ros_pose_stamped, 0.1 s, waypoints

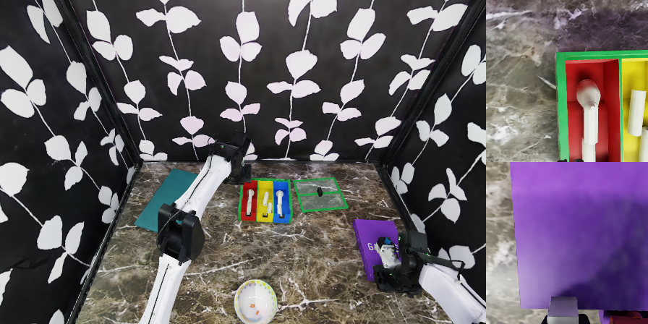R 201 -353 39, 20 -1 -98, -5 -100 0, 14. L 519 86 138, 36 -13 -92, -9 -99 10, 5. Camera -60 57 836, 70 2 -72, 2 -100 -1
right_pose: {position: {x: 0.2013, y: -0.3533, z: 0.0389}, orientation: {x: 0.994, y: -0.026, z: 0.102, w: 0.002}}
right_gripper: {position: 0.0141}
left_pose: {position: {x: 0.5187, y: 0.0858, z: 0.1382}, orientation: {x: 0.980, y: -0.034, z: 0.187, w: 0.058}}
left_gripper: {position: 0.0047}

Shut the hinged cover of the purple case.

right_pose: {position: {x: 0.2009, y: -0.3533, z: 0.0318}, orientation: {x: 0.994, y: -0.026, z: 0.105, w: 0.003}}
right_gripper: {position: 0.0323}
left_pose: {position: {x: 0.5187, y: 0.0859, z: 0.1388}, orientation: {x: 0.980, y: -0.037, z: 0.187, w: 0.059}}
left_gripper: {position: 0.0045}
